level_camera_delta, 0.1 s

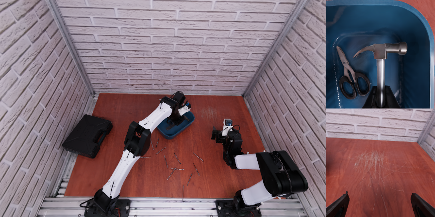R 371 794 495, 9 35 93, 99 -9 -6, 89. L 118 830 566, 31 93 19, 61 -4 -79, 11. Camera 887, 2 78 63, 100 -3 0

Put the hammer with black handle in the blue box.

R500500500 L500532510505498502489
